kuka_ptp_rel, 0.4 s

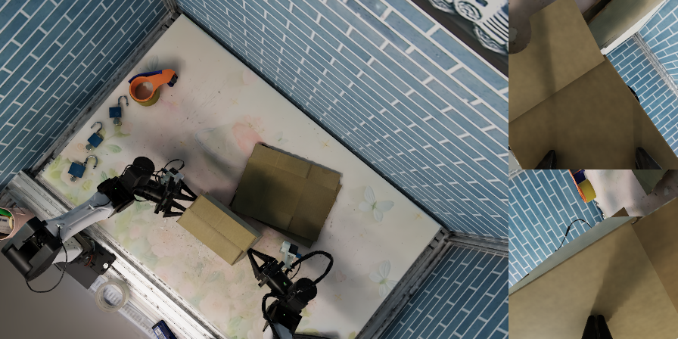R joints 6 97 41 24 -74 87, 327 -112 146, 14 98 -15, -47 -7 -88, 0. L joints -8 91 40 12 60 -105, 322 113 127, 26 -91 -33, 80 1 59, 59. Camera 445 -27 1355, 6 5 -100, 62 -79 0

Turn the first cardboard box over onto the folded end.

R: PTP_REL {A1 0.01, A2 -1.67, A3 1.07, A4 -1.72, A5 0.15, A6 -25.38}
L: PTP_REL {A1 1.42, A2 6.85, A3 -5.60, A4 27.47, A5 5.93, A6 9.85}
L: GRIP(59.8)
